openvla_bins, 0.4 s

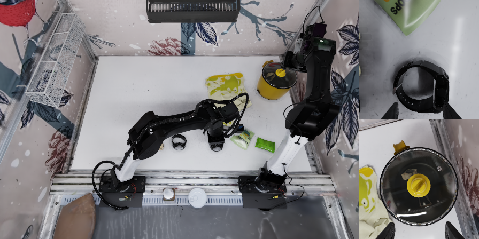R 488 -236 899, 14 -1 99, 96 24 -14, 55. L 168 85 918, 24 44 87, 4 89 -46, 47. Camera 931, -1 -46 -89

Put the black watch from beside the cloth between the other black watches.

128 128 128 128 128 128 153 115 92 135 128 122 116 133
